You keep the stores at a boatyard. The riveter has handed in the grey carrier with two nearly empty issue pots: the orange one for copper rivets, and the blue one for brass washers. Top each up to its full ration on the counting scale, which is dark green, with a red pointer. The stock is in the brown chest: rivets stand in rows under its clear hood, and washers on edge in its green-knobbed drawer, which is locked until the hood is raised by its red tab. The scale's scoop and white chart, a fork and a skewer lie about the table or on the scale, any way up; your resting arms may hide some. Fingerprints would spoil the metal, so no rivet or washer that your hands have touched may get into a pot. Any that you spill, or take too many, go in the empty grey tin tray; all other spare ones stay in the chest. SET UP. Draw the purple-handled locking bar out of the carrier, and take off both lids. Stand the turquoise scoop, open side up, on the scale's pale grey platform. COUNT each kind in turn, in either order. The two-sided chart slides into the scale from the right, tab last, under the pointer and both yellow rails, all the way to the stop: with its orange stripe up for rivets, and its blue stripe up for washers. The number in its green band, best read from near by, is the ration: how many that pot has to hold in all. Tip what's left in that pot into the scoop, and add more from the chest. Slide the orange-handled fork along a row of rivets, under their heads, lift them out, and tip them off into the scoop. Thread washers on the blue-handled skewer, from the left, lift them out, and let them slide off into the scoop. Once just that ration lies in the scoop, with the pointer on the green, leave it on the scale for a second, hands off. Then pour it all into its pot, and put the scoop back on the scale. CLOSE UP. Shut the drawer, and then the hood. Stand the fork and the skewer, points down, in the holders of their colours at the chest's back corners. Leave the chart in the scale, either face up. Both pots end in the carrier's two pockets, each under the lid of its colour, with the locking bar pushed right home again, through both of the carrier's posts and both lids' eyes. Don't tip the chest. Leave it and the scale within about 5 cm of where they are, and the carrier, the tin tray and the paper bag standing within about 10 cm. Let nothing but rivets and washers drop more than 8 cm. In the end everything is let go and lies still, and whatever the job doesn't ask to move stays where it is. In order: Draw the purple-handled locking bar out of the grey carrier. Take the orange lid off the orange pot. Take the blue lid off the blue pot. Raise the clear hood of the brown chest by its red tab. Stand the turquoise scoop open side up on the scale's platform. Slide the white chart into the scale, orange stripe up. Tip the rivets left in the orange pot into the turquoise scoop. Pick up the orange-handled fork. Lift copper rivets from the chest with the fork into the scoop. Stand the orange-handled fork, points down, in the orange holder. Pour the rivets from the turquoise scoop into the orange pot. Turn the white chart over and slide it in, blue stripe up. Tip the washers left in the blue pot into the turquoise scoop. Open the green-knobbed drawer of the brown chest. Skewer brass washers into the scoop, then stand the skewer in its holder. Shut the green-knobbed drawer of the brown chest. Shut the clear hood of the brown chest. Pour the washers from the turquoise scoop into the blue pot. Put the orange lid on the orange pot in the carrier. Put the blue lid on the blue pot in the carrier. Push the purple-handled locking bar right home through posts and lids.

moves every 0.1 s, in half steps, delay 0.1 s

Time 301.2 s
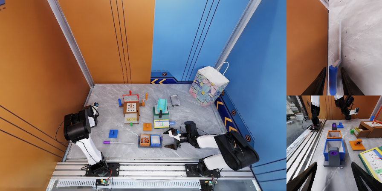C550 R534704323406534502502500600082 L384716379447558562573568498035

L500502498498500500464
L502502498498500500464
L502502498498500500485
L502502498498500500484
